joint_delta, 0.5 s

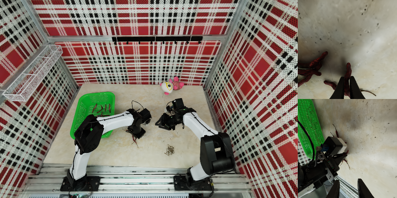R joints 12 87 58 -41 -41 29, 292 -130 129, 13 69 -71, -13 -70 -70, 26. L joints -48 121 89 -57 0 -6, 272 6 22, 1 -1 -100, -68 -74 0, 8. Camera -127 -70 878, 64 0 -77, 0 -100 0

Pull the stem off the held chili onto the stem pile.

R578485454656500660500 L627451558462726462496
